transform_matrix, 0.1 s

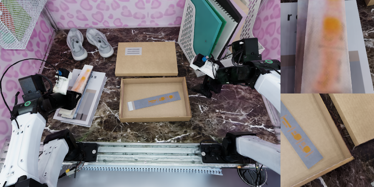R 249 -190 162, 37 59 -72, 91 -40 14, 89. L 216 309 107, 65 -19 -73, -25 -97 4, 42. Camera -119 1 713, 49 5 -87, 2 -100 -4
right matrix: 0.207 0.905 0.371 0.249 0.699 -0.402 0.592 -0.190 0.685 0.136 -0.716 0.162; gripper: 0.089
left matrix: 0.716 -0.245 0.654 0.216 -0.156 -0.969 -0.193 0.309 0.681 0.036 -0.732 0.107; gripper: 0.042

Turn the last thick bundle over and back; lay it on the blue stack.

left matrix: 0.696 -0.187 0.694 0.222 -0.148 -0.982 -0.115 0.324 0.703 -0.023 -0.711 0.094; gripper: 0.031
